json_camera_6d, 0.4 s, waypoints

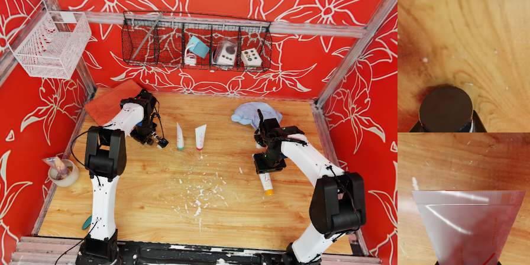R 246 146 887, -4 56 83, 99 -11 12, 40. L -237 30 1024, -14 50 86, -52 70 -49, 35. Camera 883, 3 -56 -83
{"right": {"position": [0.246, 0.146, 0.887], "rotation": [-0.154, -0.822, 0.548, 0.987, -0.105, 0.119], "gripper": 0.040}, "left": {"position": [-0.237, 0.030, 1.024], "rotation": [0.845, 0.512, -0.157, -0.516, 0.702, -0.491], "gripper": 0.035}}

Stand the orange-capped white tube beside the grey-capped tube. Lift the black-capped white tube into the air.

{"right": {"position": [0.237, 0.091, 0.885], "rotation": [-0.123, -0.977, 0.173, 0.988, -0.105, 0.113], "gripper": 0.005}, "left": {"position": [-0.231, 0.031, 0.977], "rotation": [0.823, 0.548, -0.148, -0.540, 0.677, -0.499], "gripper": 0.004}}
